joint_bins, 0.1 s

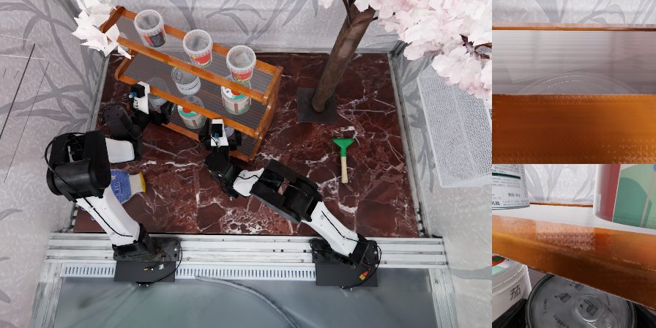R joints 59 141 74 65 58 0, 400 85 83, 100 1 -1, 1 -100 2, 87. L joints 11 119 46 60 34 7, 492 298 86, 89 -40 -20, -41 -91 2, 88. Camera 20 -3 855, 29 1 -96, 1 -100 0

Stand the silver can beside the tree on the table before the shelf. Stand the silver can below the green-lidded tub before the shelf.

128 127 128 126 128 130 219 128 128 128 128 128 128 222
